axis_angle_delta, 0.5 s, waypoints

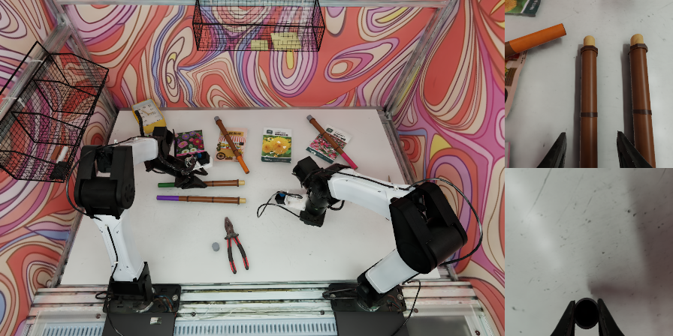R 223 -166 40, 2 6 -100, 94 -34 0, 21. L 365 170 45, 3 -71 -71, -100 -4 -1, 44. Camera -144 14 854, 57 -1 -82, -1 -100 1

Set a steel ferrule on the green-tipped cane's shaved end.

right position: -0.4 -1.2 -1.4; rotation: -0.93 0.34 -0.09 18.3; gripper: 0.0
left position: 0.0 -0.1 0.0; rotation: 0.86 0.17 -0.49 0.3; gripper: 4.4
